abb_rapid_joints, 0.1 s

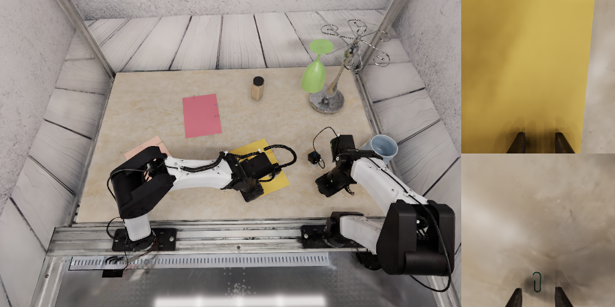R joints -2 66 30 -51 -2 -31, 159 -304 22, 5 2 -100, 49 -87 1, 29. L joints -66 107 64 -27 0 0, 166 -59 15, 15 -29 -94, -91 -42 -2, 23. Camera -122 9 825, 47 1 -88, -1 -100 -2
T_ROB_R: MoveAbsJ [-1.7,66.2,29.6,-51.5,-1.7,-31.0], vmax, fine, tool0;
T_ROB_R: g_MoveTo 28.8;
T_ROB_L: MoveAbsJ [-66.2,107.1,63.6,-26.8,-0.3,-0.5], vmax, fine, tool0;
T_ROB_L: g_MoveTo 22.8;

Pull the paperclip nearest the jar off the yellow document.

T_ROB_R: MoveAbsJ [-1.8,65.3,29.0,-51.4,-2.3,-31.3], vmax, fine, tool0;
T_ROB_R: g_MoveTo 29.2;
T_ROB_L: MoveAbsJ [-66.3,109.4,62.5,-28.6,0.2,-0.6], vmax, fine, tool0;
T_ROB_L: g_MoveTo 21.8;
